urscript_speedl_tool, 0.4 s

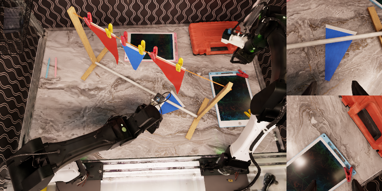R 388 694 450, -16 97 18, 58 -6 82, 47. L 43 756 222, 46 72 52, 77 -3 -63, 48. Camera 866, -1 93 37, 100 1 0

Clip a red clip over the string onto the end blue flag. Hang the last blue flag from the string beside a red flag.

speedl(in_tool([-0.077, 0.055, 0.074, 0.04, -0.30, -0.06]), a=5) # right
rq_move(125) # right
speedl(in_tool([-0.035, -0.009, 0.003, -0.02, -0.35, 0.11]), a=5) # left
rq_move(121) # left
